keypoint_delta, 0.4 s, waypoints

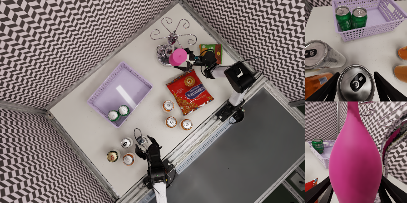R 139 1228 417, -100 0 7, 7 -20 98, 81. L -54 1260 -54, -42 70 58, 80 0 59, 75. Camera 1382, 0 99 14, 100 0 0

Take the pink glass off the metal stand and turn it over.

R507499496500497505499501494 L500500500504500503496500497
